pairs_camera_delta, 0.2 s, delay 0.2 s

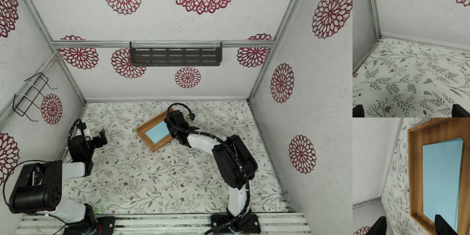R -33 26 948, -33 -23 92, 37 86 35, 54. L -425 81 917, -16 -53 83, 98 -21 6, 92. Camera 875, 0 -64 -77

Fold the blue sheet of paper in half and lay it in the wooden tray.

R: position x=+5 y=+5 z=+3 rotation rx=-0.9 ry=+0.9 rz=-0.7 grip=+1 | L: position x=+0 y=+0 z=+0 rotation rx=+0.1 ry=+0.0 rz=+0.0
